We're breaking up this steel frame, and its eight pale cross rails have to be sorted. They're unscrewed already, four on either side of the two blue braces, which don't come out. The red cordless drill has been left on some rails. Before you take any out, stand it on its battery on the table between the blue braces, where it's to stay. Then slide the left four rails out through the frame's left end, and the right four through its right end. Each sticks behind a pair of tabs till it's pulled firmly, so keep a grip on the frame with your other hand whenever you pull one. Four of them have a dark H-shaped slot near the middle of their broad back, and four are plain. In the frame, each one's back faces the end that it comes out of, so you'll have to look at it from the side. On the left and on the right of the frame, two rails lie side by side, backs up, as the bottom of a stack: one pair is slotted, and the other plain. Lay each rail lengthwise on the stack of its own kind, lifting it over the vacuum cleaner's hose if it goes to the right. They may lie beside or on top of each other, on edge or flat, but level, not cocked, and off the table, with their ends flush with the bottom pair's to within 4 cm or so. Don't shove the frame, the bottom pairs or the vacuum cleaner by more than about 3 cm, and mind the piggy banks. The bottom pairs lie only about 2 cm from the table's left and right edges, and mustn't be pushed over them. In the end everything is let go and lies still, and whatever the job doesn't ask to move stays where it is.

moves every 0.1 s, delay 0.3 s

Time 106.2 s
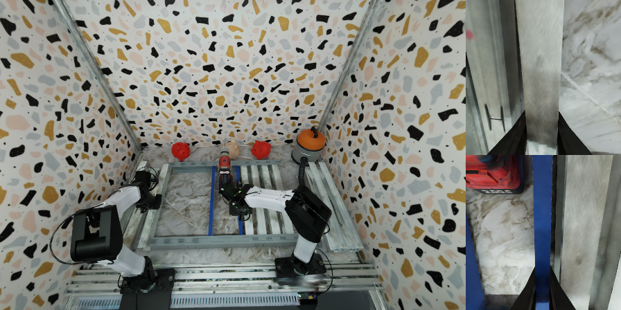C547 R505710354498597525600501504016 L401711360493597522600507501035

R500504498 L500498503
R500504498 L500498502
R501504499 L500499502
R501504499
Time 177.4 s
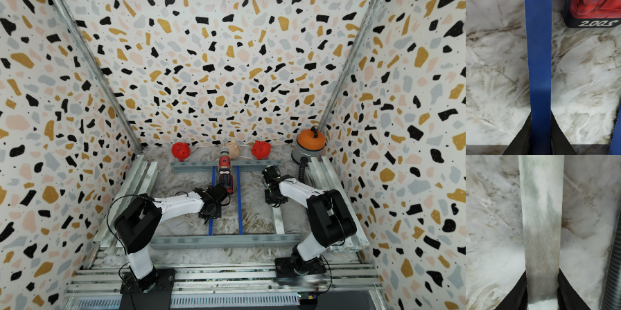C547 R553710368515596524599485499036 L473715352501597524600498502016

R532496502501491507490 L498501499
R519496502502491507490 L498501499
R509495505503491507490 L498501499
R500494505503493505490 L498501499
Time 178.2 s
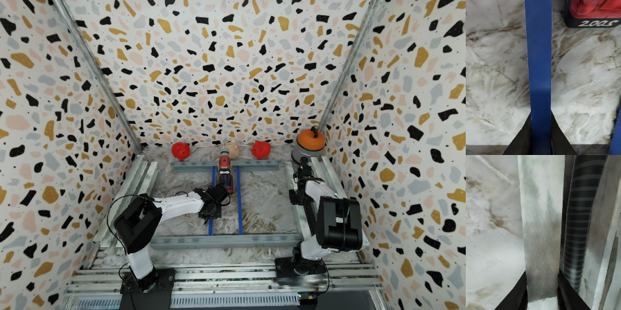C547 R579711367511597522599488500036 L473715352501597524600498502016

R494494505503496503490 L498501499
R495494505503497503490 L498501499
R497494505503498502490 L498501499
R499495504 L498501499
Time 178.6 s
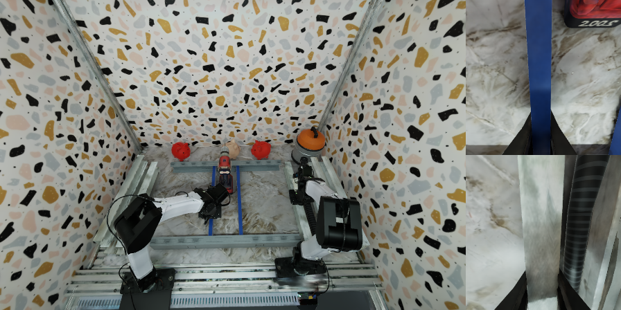C547 R579711367510597522599489502036 L473715352501597524600498502016

R500496504 L498501499
R501497503 L498501499
R502498503 L498501499
R502498503 L498501499
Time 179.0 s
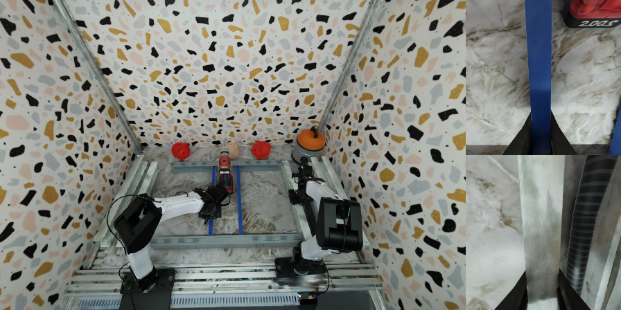C547 R577710367507597524600492505036 L473715352501597524600498502016

R502498503 L498501499
R501499502 L498501499
L498501499
L498501499
L498501499
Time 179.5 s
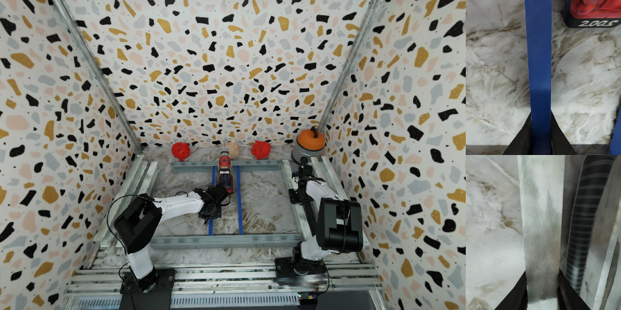C547 R577709368507597524600492505036 L473715352501597524600498502016

R501477502 L498501499500500501540
R501454504 L498501499500500501540
R496438495496501503490 L492480493497500501540
R491436482491501506490 L490456486495500501540
R477448475489501513490 L496436492497500489534
R464459474488501520490 L506420501501500476516
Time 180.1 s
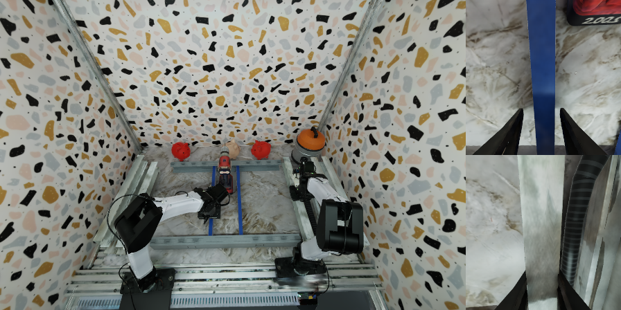C547 R578701371507596527600491504036 L472716351499597523600501500056

R453467476489501526490 L508424504503499469500
R447469480492501529490 L510435502502500467500
R442472481493500531490 L511444499500502467500
R442472481494500532490 L511446497500502466500
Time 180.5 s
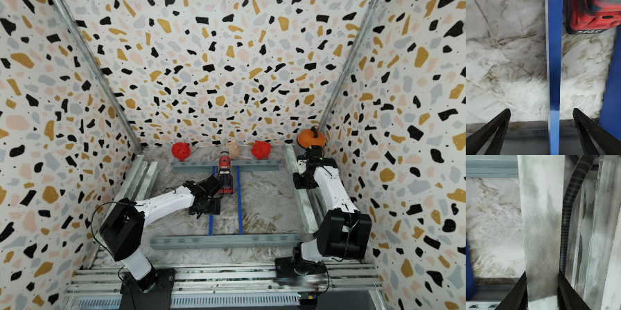C547 R574679371499596527600500503036 L468701351507598521600493500092

R442470481495500532490 L510444497500502466500
R443466483496501533490 L510442496501503466500
R443464484496500533490 L511442496501503465500
R443463486496500533490 L511440496501503465500
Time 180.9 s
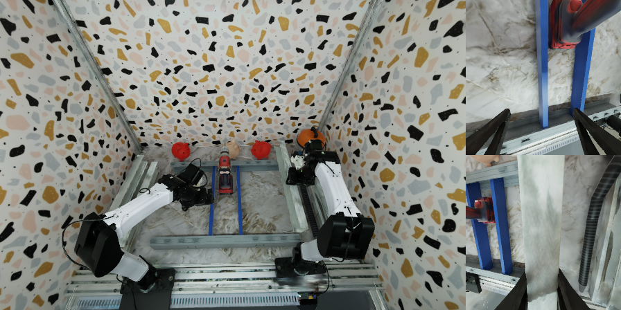C547 R560670368474593525597526503036 L466686353532592523594467502093

R443462487497500533490 L511437498502503464500
R443461489497500534490 L511433500504503464500
R443460492499500535490 L513430504506503464500
R442460496500500535490 L515427507508503463500
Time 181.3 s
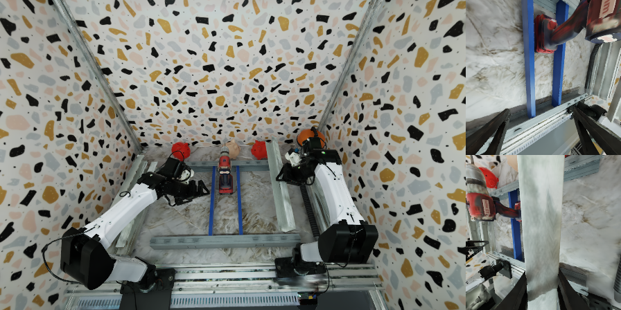C547 R546660365451583526586550501036 L464674354555580523582442505093

R441464497500499535490 L519427511509502462500
R441468498500499535490 L521428513510502462500
R441470499500498535490 L524431513510502463500
R442469500502498535490 L525436512510503463500
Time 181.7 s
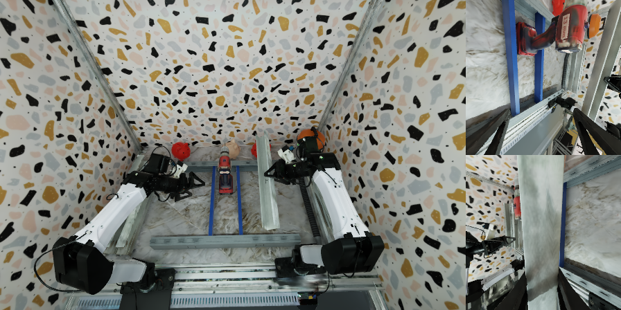C547 R531648363431566528569572501036 L463662357574562525563422506093

R443469501503497534490 L527442511509503465500
R446470501505497533490 L528443510510503466500
R450473500505497531490 L530447506510504468500
R453476499505497530490 L531452503510506470500
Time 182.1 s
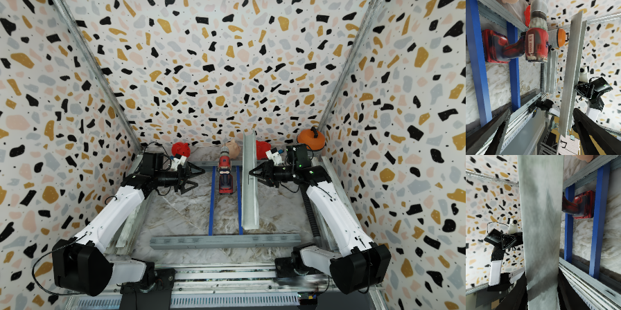C547 R514644360415544528546589500036 L467652363588537530537407505093

R461482499505498525490 L530463500507507475500
R468486500504499521490 L525471498505507479500
R477494502503500514490 L519476493504506485500
R484502502502500508490 L515480491504506489500
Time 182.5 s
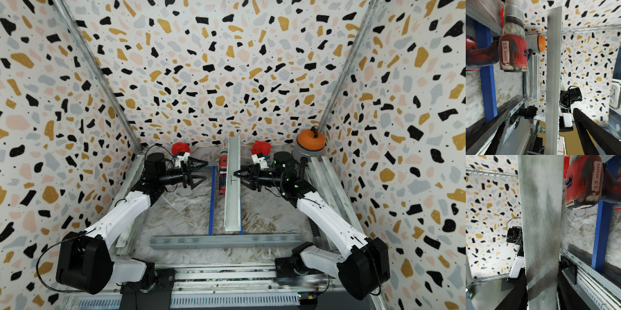C547 R499643358405522524523597499036 L474647368593514534514401503093

R490502503502500505490 L511479490504506492500
R494501503503501503490 L509480490505505494500
R496500504503501503490 L508481489504505495500
R496501503503501502490 L508481488504505495500
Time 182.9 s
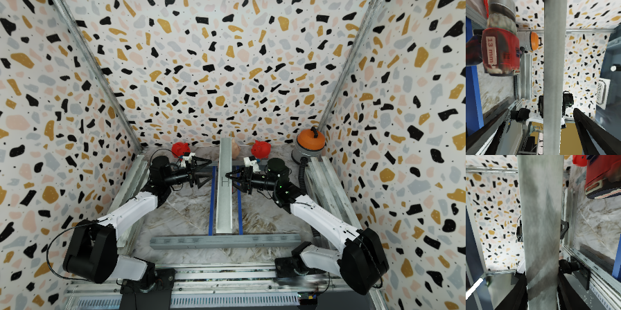C547 R492642356403512521511599498036 L478647370595505532504400504093

R496502503503500502490 L508482489504505495500
R497503502503500502490 L508482489504505495500
R497502502 L506484490504504496500
R498500501 L503487492503503497500
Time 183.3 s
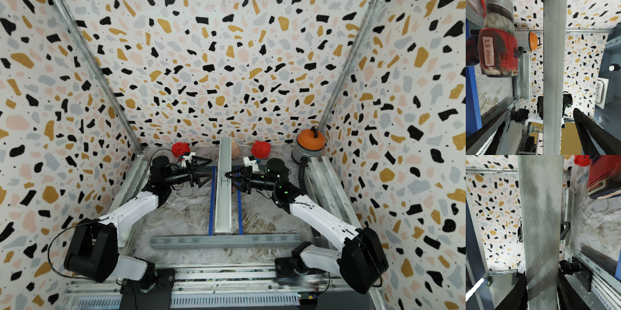C547 R492642357403510522510599498036 L478646370595503532502400504093

R499497501 L501491494503502498500
R500497501 L500493496
L500495497
L500496498
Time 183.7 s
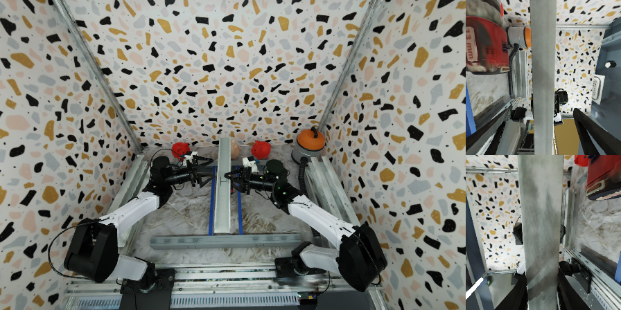C547 R491643357403509522509600499036 L480643368596500529499400502093

R500502500
R500502500
R500502500
R500502500
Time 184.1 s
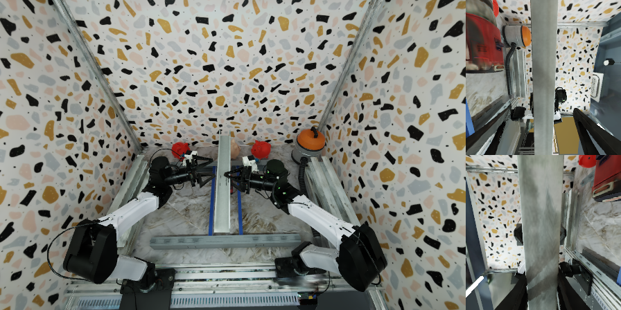C547 R491642357403508522508600501036 L480642367596498528498400500093

R500502500
hold
hold
hold
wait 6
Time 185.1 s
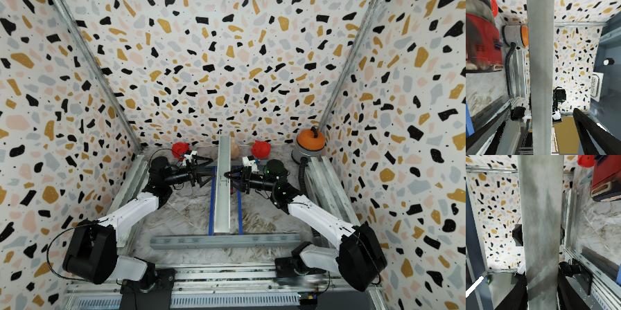C547 R491642357403508522508600500036 L480641367596498528498400500093

hold
hold
L520500501500500500460
L541500501500500500460
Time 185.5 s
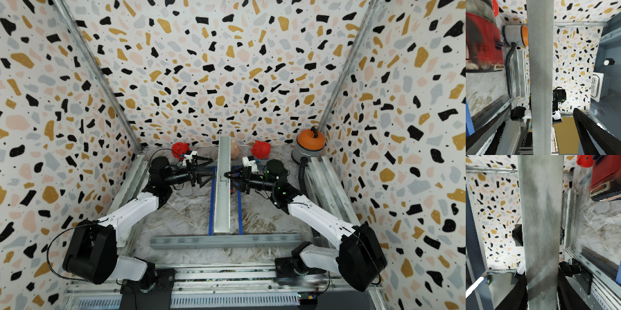C547 R491643357403508522509600500036 L480642367596498528498400500093

L539500503500500500460
L524500509500497500460
L505500513500495500460
L500497514501494499464
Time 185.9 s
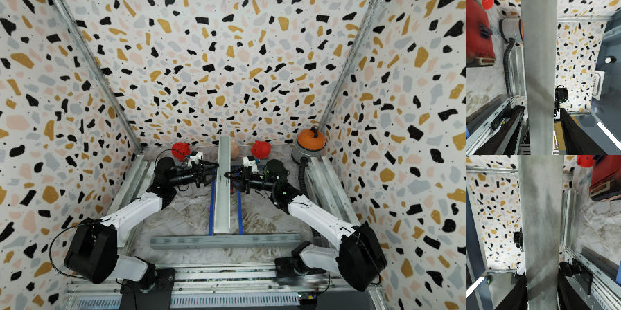C547 R491643357403508522509600500036 L488642364597499524498400500049

R500497499 L498495515501494498464
R500497499 L498494515501494498464
R500496499 L498494515501494498490
R500497500 L499494514501494498490
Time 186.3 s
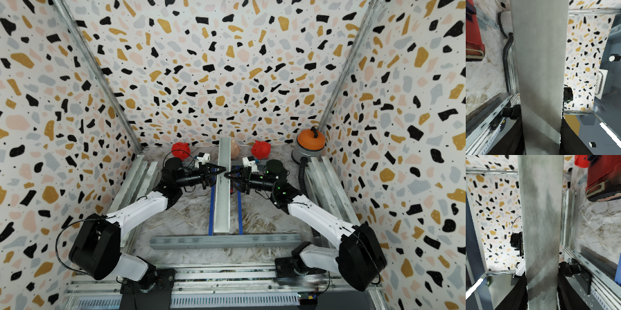C547 R491643357403509522509600499036 L492643364598500522500400501036

R500496500 L499494513501494498490
R500496499 L499494512501494498490
R499496498 L498494511502494498490
R499496497 L498493509502495498490
R498496497 L497494508501495498490
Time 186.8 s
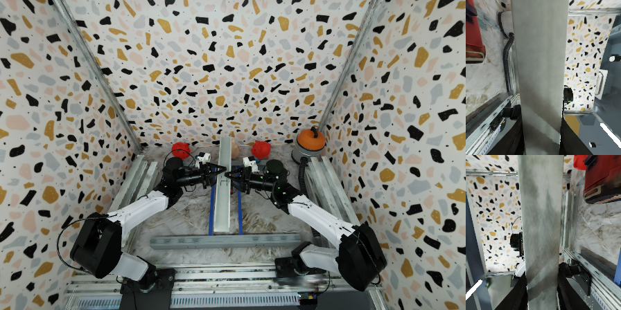C547 R491644358403510524510600499036 L493644364598500522500400501036

R498496496 L497494508501496499490
R498496496 L497494507501496499490
R498496495 L497494507501496499490
R498497495 L497495507501496499490
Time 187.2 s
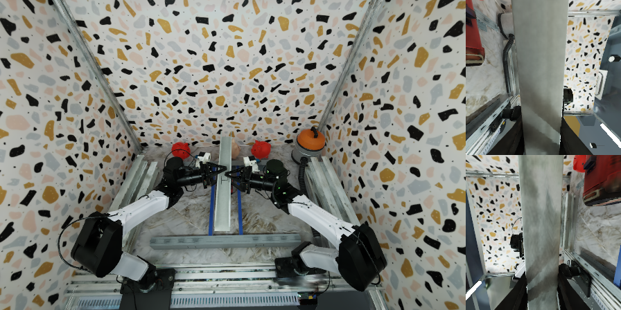C547 R492644359404510525510600499036 L493643365597500523500400501036

R498497495 L497495507501496499490
R498497495500497501534 L497495506501496499490
R498497495500497500534 L497495506501496499490
R498499494500497500529 L498496504
R501507498496499497500 L501496491502506500490
R510514499494500495500 L495502482501511502490
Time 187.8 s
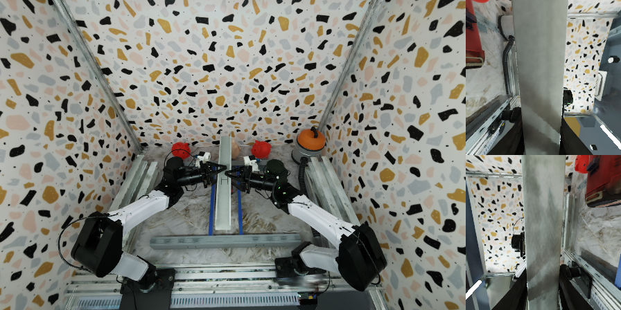C547 R491642358403507524508600502053 L492643367596500528499400501035

R519520497493499493500 L486509478499513504490
R529525495492499487500 L476517476497513512490
R537531495492500482500 L472523470496515519490
R540531493492500478500 L471517463497516523490
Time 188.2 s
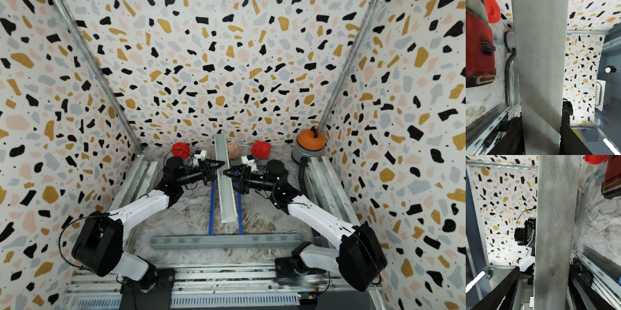C547 R491640356402505519506600504068 L490643372593500536499400502035

R541525491493499477500 L471508460498518523490
R539519491495499479500 L470505458499519522490
R537518490495499481500 L468507456497519521490
R531519490494500484500 L466512455495519521490
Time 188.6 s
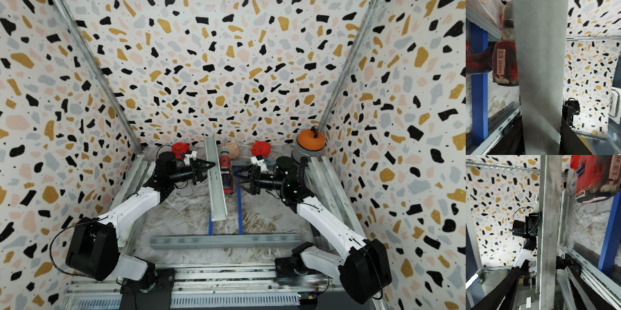C547 R501642356404517520518598503068 L479649374590518539517402507035

R527516492494500486500 L464513455494519521490
R519513494494501490500 L460517459494518521490
R514511497494501493500 L457523463493516521490
R508514498493501495500 L454528466492515520490
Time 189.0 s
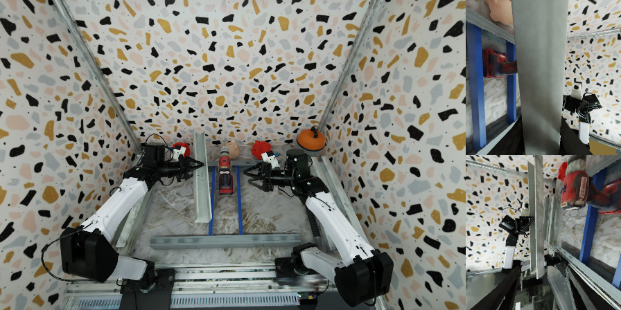C547 R512641356407529523531595506068 L465648373583541538542410504035

R506515498492501496500 L454527467492514519490
R505514498492501496500 L455523470493513518490
R505513498493501496500 L457520472493513517490
R504513499493501497500 L458519475493512517490
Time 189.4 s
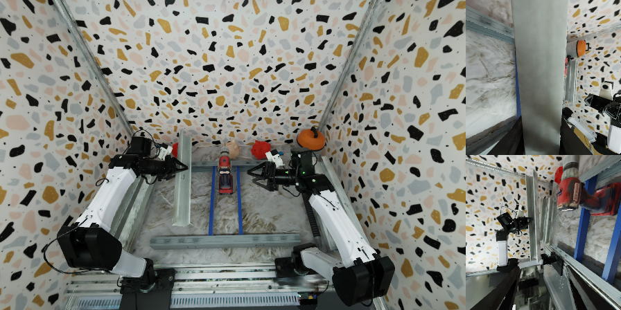C547 R515640356409533524535593508068 L446654372568564536567426504035

R504513499493501497500 L459520477493511516490
R504512499493501497500 L459521478493511516490
R503509499495501498500 L459521479494511515490
R502505498497500498500 L458520482494511515490
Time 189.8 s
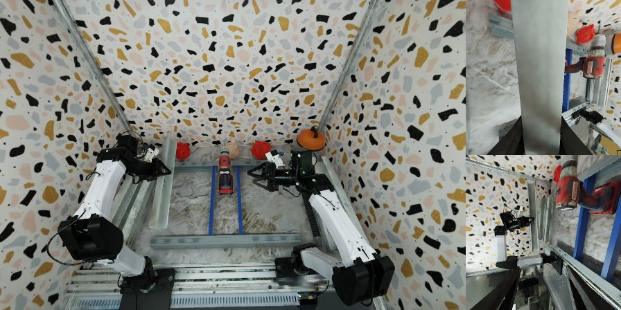C547 R515641356409534523536593507068 L425660372547581534586449504035

R501502499 L459520483494511515490
L460520486495511515490
L461521488495511515490
L467522492497510512490
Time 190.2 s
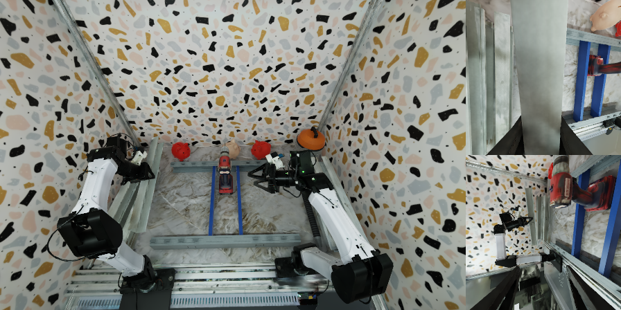C547 R516643355410537522538592502068 L405667372524592531596474505035

L473526493497510510490
L487535493497509504490
L497540495497508499490
L509545494497508494490
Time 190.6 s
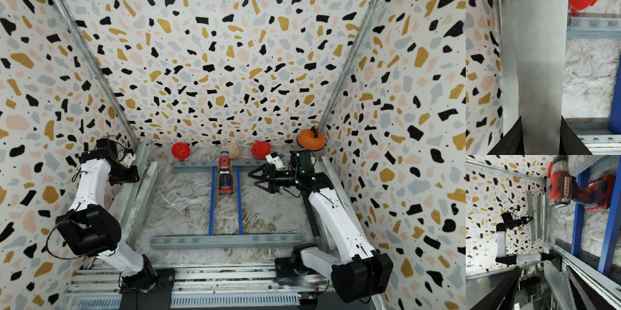C547 R516643355410537521539592502068 L386671372500595530600499504035

L516545494497508491490
L521542492497508489490
L523545489495507488490
L525547486492507486490
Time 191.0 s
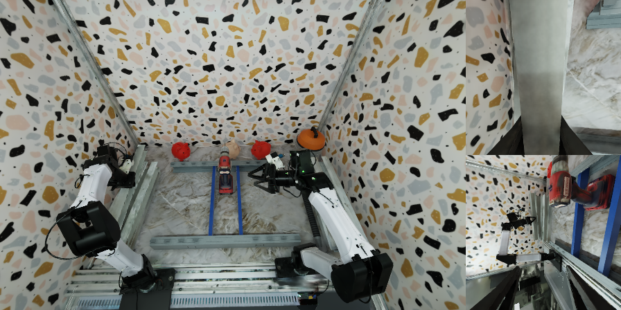C547 R516643355410537521539592502068 L379681372491595529600509503035

L526550483489507485490
L526549482487507485490
L527549480486507484490
L527549479486507484490
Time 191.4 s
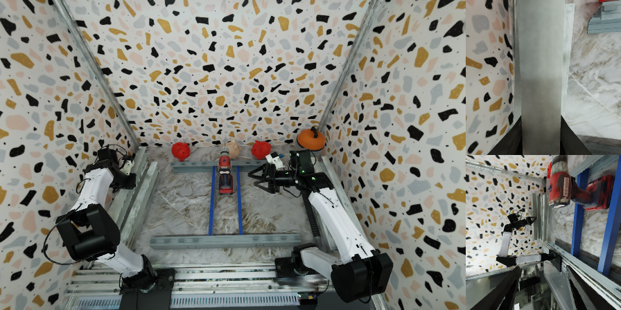C547 R516643355410538522539592502068 L378682373488593535599511503035

L528549478485507484490
L528549478485507484490
L528549477485507483490
L528549477485507483490
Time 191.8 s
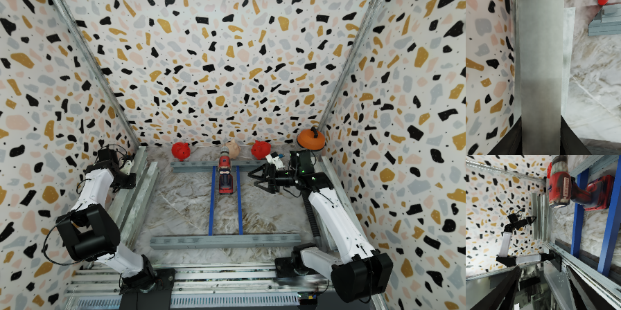C547 R516643355410538522539592502068 L378682374488592536599512503035

L528548477485507483490
L528526477488507484490
L528503477491507484490
L528493477493508484490
L528482477494508485490
L529482480496508486490
L530484483498508486490
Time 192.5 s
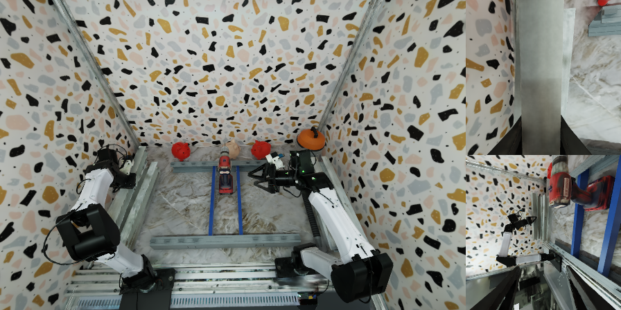C547 R516643355410538522539592502068 L377681373488593535599511503035

L530490484498508486490
L530493484498508486490
L530494486499508487490
L529495487499508487490
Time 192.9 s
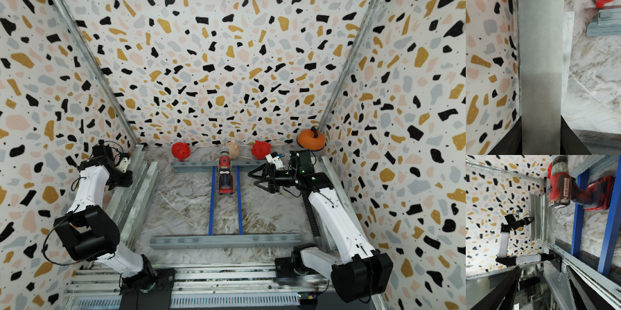C547 R516643355410538522539592502068 L377676372489593534599511504035

L529495487499508487490
L529495488500508487490
L528495488500508487490
L527496490500508488490
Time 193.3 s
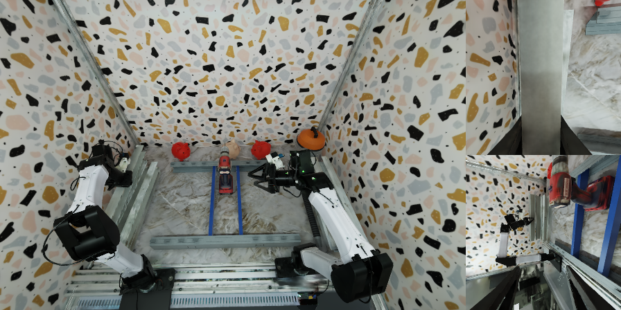C547 R516643355410537522539592502068 L377676371489594533599510504035

L523499492500506489490
L518502495499505491490
L513504498499503492490
L509504500500502495490
